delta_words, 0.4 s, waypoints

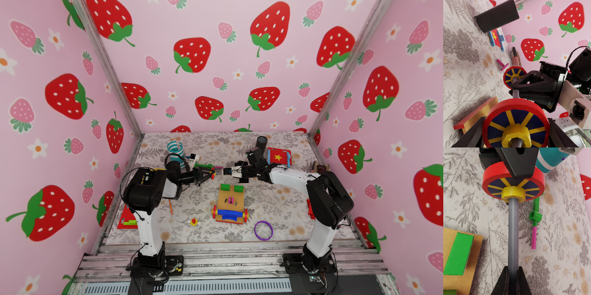R 55 759 507, -69 64 34, -3 -50 87, 10. L -41 749 498, 96 6 27, 15 -93 -33, 59. Camera 863, 1 74 67, 100 -1 0

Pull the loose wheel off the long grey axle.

R right 3 down 1 away 1 cw 1 close 10 L left 11 up 3 away 2 tipnear 4 ccw 2 tipright 1 close 41
